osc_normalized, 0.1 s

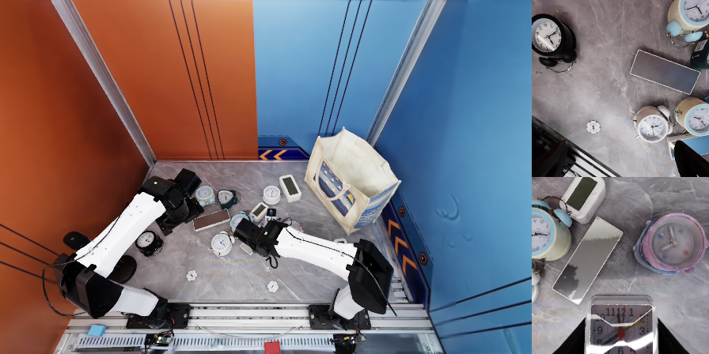R 215 -72 134, 45 -7 -89, -11 -99 3, 57. L 259 231 211, 20 17 -97, 64 -77 0, 94. Camera -120 -59 901, 65 0 -76, 0 -100 0

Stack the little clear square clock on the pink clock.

[0.061, -0.070, 0.006, -0.001, -0.002, 0.012, 0.66, 0.000, 0.000, 0.000, 0.000, 0.000, 0.000, -1.00]
